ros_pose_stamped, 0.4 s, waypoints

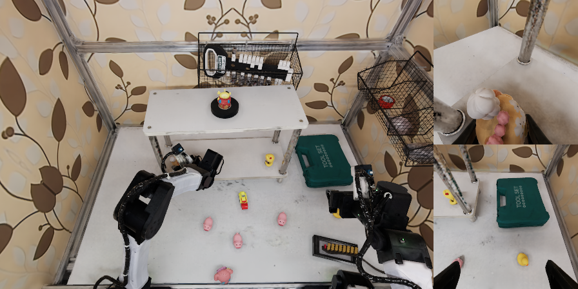R 241 -323 221, 82 -1 -57, -1 -100 0, 93. L 444 207 95, 66 61 -44, 69 -72 5, 45. Camera -117 51 882, 64 1 -77, -1 -100 -2
right_pose: {position: {x: 0.2412, y: -0.3232, z: 0.2210}, orientation: {x: 0.887, y: -0.002, z: 0.463, w: 0.003}}
right_gripper: {position: 0.0932}
left_pose: {position: {x: 0.4439, y: 0.2071, z: 0.0947}, orientation: {x: -0.782, y: -0.328, z: -0.498, w: 0.180}}
left_gripper: {position: 0.0451}

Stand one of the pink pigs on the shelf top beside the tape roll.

right_pose: {position: {x: 0.2412, y: -0.3230, z: 0.2207}, orientation: {x: 0.887, y: -0.002, z: 0.462, w: 0.003}}
left_pose: {position: {x: 0.4443, y: 0.2062, z: 0.0945}, orientation: {x: -0.783, y: -0.327, z: -0.499, w: 0.175}}
left_gripper: {position: 0.0601}
